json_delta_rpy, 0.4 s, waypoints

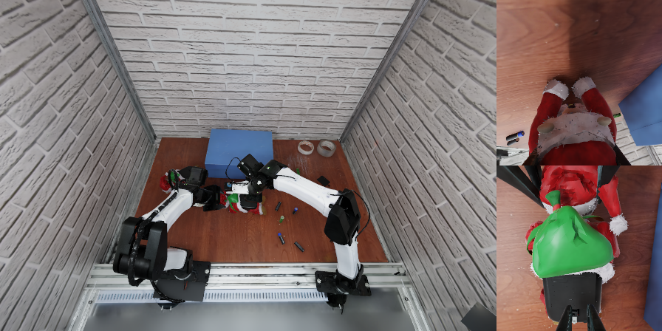R 280 85 134, 14 29 -95, 98 8 17, 14. L 268 189 92, 30 -54 -79, 95 15 26, 48. Camera -135 83 886, 61 1 -79, 7 -100 4

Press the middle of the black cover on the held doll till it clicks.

{"right": {"position": {"x": -4.6, "y": 8.2, "z": -23.2}, "rotation": {"roll": 0.6, "pitch": 1.7, "yaw": 0.0}}, "left": {"position": {"x": 0.1, "y": 0.0, "z": 0.0}, "rotation": {"roll": 0.0, "pitch": -0.1, "yaw": -0.1}, "grip": 0.39}}
